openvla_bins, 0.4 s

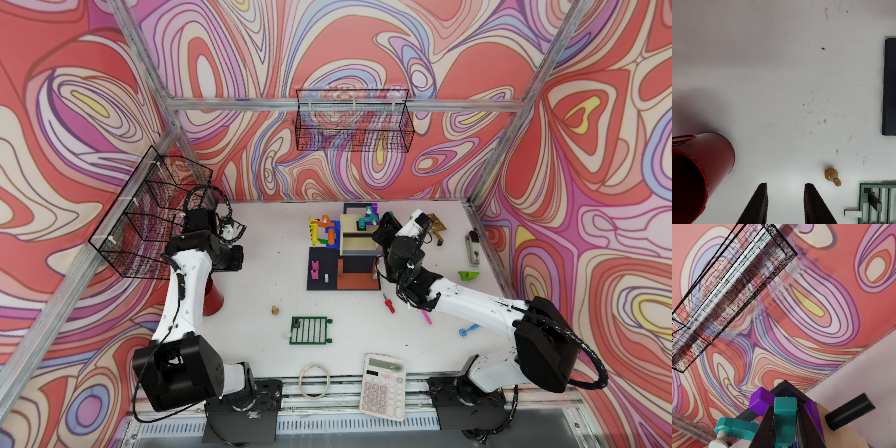R 151 -19 781, 0 -77 64, 70 46 55, 12. L -296 112 801, 3 27 96, 100 -4 -2, 22. Camera 890, 1 -64 -77

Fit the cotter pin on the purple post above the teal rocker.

127 127 127 128 126 127 0 128 128 128 128 128 128 64
